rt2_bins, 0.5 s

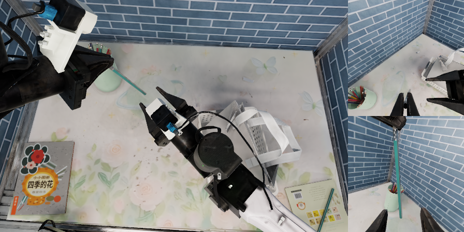R 344 52 352, 72 69 1, 66 -69 28, 45. L 364 129 462, 62 -61 -49, -70 -71 0, 5. Camera 147 -1 796, 34 1 -94, 6 -100 1

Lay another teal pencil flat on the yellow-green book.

0 128 128 130 129 127 128 128 128 128 128 128 128 128 255
